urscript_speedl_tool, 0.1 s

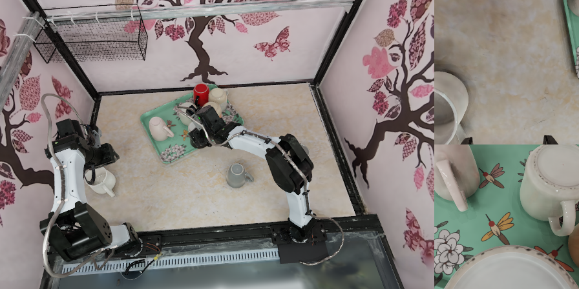R -97 838 543, -51 69 51, 70 -2 72, 74. L -409 781 385, 7 94 34, 95 -17 26, 45. Camera 956, -2 87 49, 100 2 0

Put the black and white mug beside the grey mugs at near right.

speedl(in_tool([-0.088, 0.046, -0.121, 0.00, -0.05, 0.01]), a=5) # right
rq_move(165) # right
speedl(in_tool([0.019, 0.106, -0.025, -0.13, 0.14, 0.38]), a=5) # left
rq_move(129) # left
